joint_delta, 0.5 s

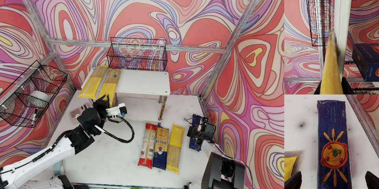R joints -20 86 39 -1 0 0, 351 -428 65, 63 -22 -75, -34 -94 -1, 93. L joints -41 72 55 18 -38 91, 367 126 359, 100 -4 0, 0 1 -100, 23. Camera -61 -64 861, 68 2 -74, 5 -100 2

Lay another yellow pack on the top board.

R501500501529516501501 L521550526472515498477
